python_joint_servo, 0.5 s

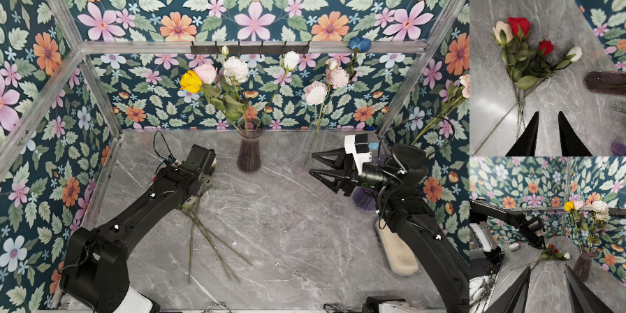R joints 3 66 51 16 -70 3, 292 -136 352, 30 95 -1, 95 -31 -2, 50. L joints -25 88 70 -44 -15 -67, 357 183 154, 53 4 -85, 61 -72 34, 29. Camera -119 61 886, 63 0 -77, 0 -100 0
right.servo_j([0.045, 1.153, 0.892, 0.287, -1.224, 0.045])
right.gripper.move(0.050)
left.servo_j([-0.438, 1.531, 1.217, -0.760, -0.262, -1.166])
left.gripper.move(0.029)

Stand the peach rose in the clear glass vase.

left.servo_j([-0.329, 1.702, 1.422, -1.154, -0.084, -1.241])
left.gripper.move(0.030)
